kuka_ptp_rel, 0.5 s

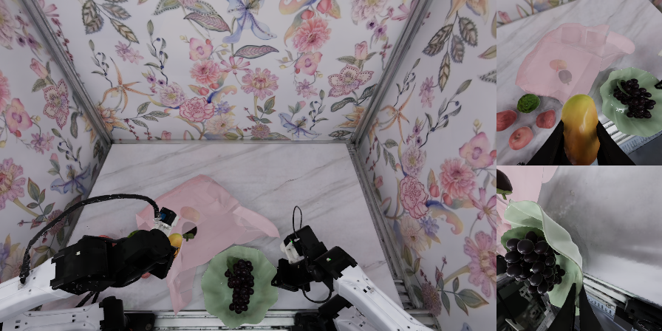R joints 30 48 28 -51 -29 40, 102 -146 80, 0 57 -82, -8 -82 -56, 4. L joints -67 53 60 -66 -25 -35, 147 136 223, 57 -26 -78, -42 -91 0, 37. Camera -127 -62 884, 64 -1 -77, 0 -100 1

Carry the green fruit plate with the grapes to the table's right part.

R: PTP_REL {A1 -28.05, A2 5.31, A3 10.27, A4 -20.56, A5 -5.27, A6 -27.96}
R: GRIP(0.0)
L: GRIP(30.5)
